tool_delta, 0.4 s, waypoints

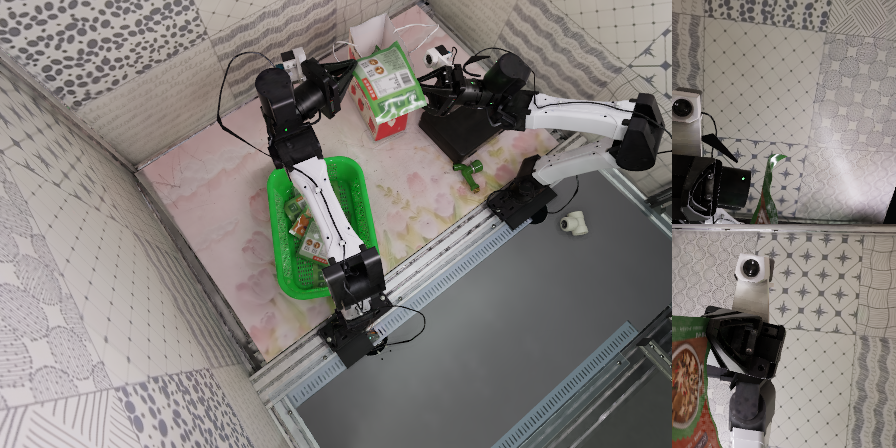R 175 676 520, -98 -16 -8, -16 99 -1, 39. L 32 583 501, 74 -2 67, -11 -99 10, 2. Camera 1033, 1 95 31, 100 -1 0

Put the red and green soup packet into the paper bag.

R488440491521497489501 L504496500501502499498
